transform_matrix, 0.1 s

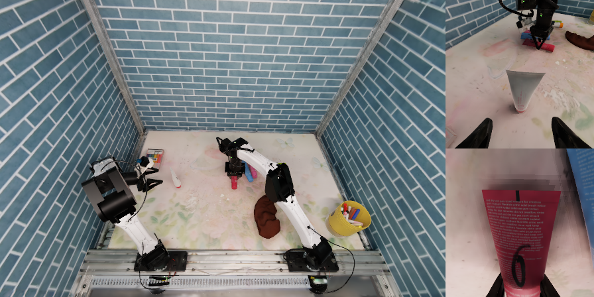R 393 -5 16, -5 -2 -100, -8 -100 2, 32. L 315 355 146, 39 -82 -43, -89 -45 4, 63. Camera -143 85 893, 64 -2 -77, 0 -100 3
right matrix: 0.995 -0.079 -0.052 0.393 -0.080 -0.997 -0.018 -0.005 -0.051 0.022 -0.998 0.016; gripper: 0.032
left matrix: 0.226 -0.894 0.386 0.315 -0.369 -0.446 -0.816 0.355 0.902 0.042 -0.431 0.146; gripper: 0.063

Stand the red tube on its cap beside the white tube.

right matrix: 0.997 -0.070 -0.010 0.386 -0.071 -0.997 -0.017 -0.002 -0.009 0.017 -1.000 0.055; gripper: 0.026
left matrix: 0.241 -0.898 0.369 0.310 -0.395 -0.438 -0.807 0.356 0.887 0.048 -0.460 0.143
